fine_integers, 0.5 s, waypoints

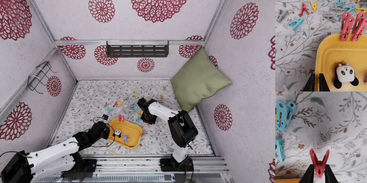R 270 -146 52, 5 -7 -100, -40 -92 5, 18. L 220 152 70, 65 -23 -72, -34 -94 0, 7. Camera -127 -61 883, 64 0 -77, -1 -100 0
27021,-14585,5250,30128,-6276,1063,1823,22027,15237,6957,27594,-4859,11108,670

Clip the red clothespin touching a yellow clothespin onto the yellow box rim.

28547,-12376,3406,30948,-4091,1105,1358,21981,15145,6954,27515,-4922,11201,212
